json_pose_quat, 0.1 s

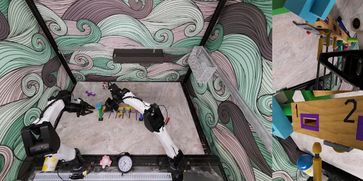R 316 165 143, -19 70 -69, -35 -71 -61, 7. L 295 242 188, 24 -74 -63, 50 -46 73, 29. Camera -134 -53 896, 65 -1 -76, 0 -100 1
{"right": {"position": [0.316, 0.165, 0.143], "rotation": [0.360, -0.911, 0.131, 0.154], "gripper": 0.007}, "left": {"position": [0.295, 0.242, 0.188], "rotation": [0.431, 0.854, 0.292, -0.007], "gripper": 0.029}}

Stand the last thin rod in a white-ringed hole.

{"right": {"position": [0.317, 0.164, 0.136], "rotation": [0.355, -0.912, 0.135, 0.157], "gripper": 0.000}, "left": {"rotation": [0.430, 0.854, 0.292, -0.007], "gripper": 0.030}}
